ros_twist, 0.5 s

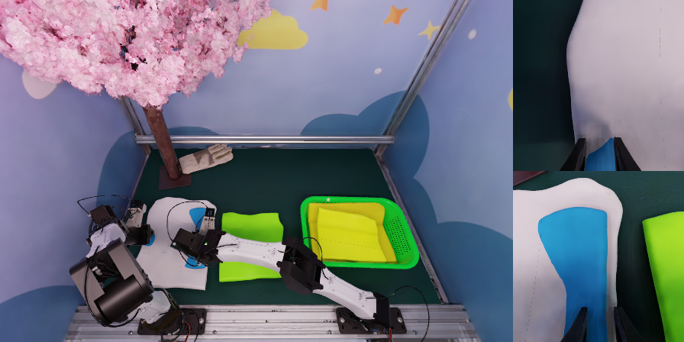R 264 232 40, 64 18 -75, -1 -97 -24, 27. L 268 445 52, 49 -10 -87, -1 -99 11, 28. Camera -120 54 879, 64 -1 -77, 0 -100 1

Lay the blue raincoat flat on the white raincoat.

right_twist: {linear: {x: -0.001, y: -0.001, z: -0.003}, angular: {x: 0.00, y: 0.00, z: 0.00}}
right_gripper: {position: 0.028}
left_twist: {linear: {x: 0.001, y: 0.000, z: 0.000}, angular: {x: 0.00, y: -0.01, z: 0.00}}
left_gripper: {position: 0.028}
